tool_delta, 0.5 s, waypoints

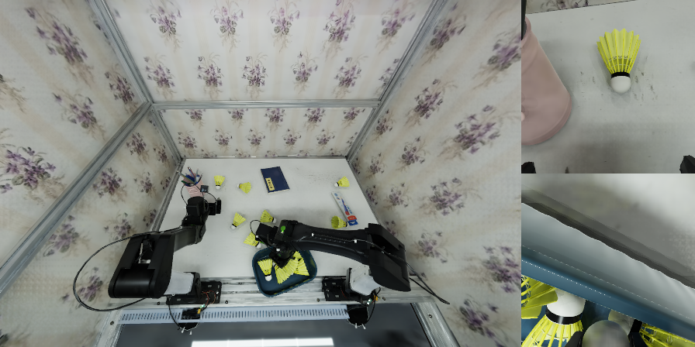R 94 737 171, 5 100 -4, 67 0 74, 26. L -255 713 433, -4 47 88, 100 9 -1, 89. Camera 791, 1 76 65, 100 -1 0

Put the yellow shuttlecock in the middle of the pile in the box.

R500500500500500500512 L500500500
